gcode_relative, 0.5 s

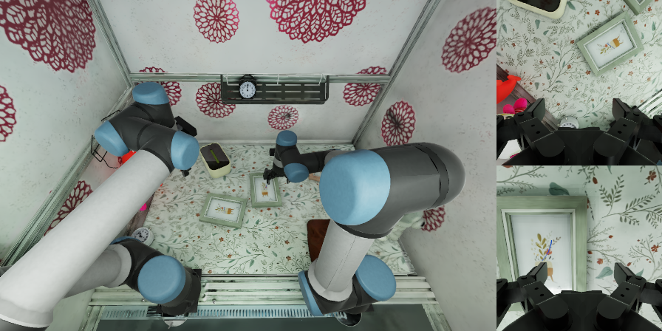R 440 -89 64, 1 0 -100, 5 -100 0, 85. L 331 303 313, 0 2 -100, -68 -73 -2, 85. Camera -129 59 876, 64 -1 -77, -1 -100 0

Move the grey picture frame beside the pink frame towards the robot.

T1 G91 G1 X0.3 Y0.0 Z-0.2
